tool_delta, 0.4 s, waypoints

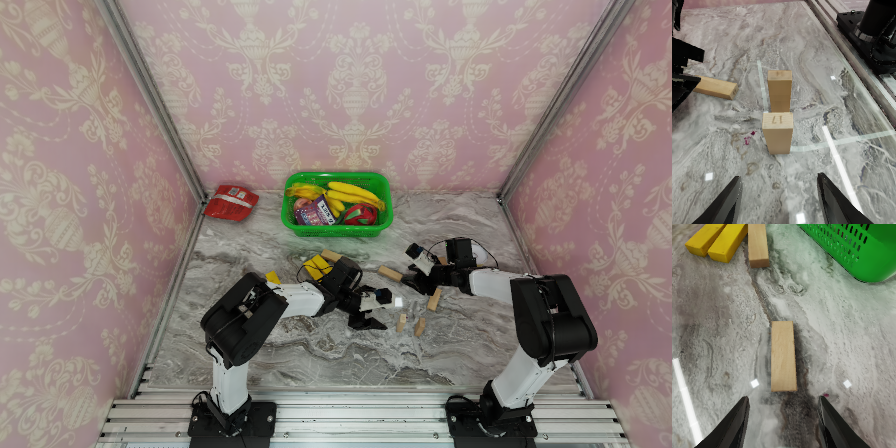R 218 846 479, -64 66 39, 53 1 85, 52. L 128 832 342, 84 52 -14, -17 1 -99, 54. Camera 897, 0 78 62, 100 0 0

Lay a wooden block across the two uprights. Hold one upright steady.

R506500505501503498501 L505498511498503501500
